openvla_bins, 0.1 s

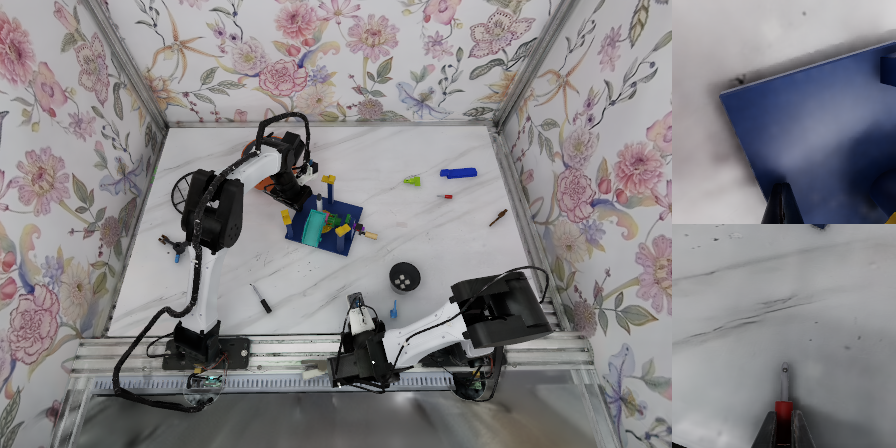R 47 242 885, -21 -25 95, 96 -24 15, 10. L -107 -47 1042, 21 52 83, 82 37 -44, 0. Camera 903, 0 -50 -87

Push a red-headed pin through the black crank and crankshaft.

129 127 127 128 128 128 0 128 128 128 128 128 128 0
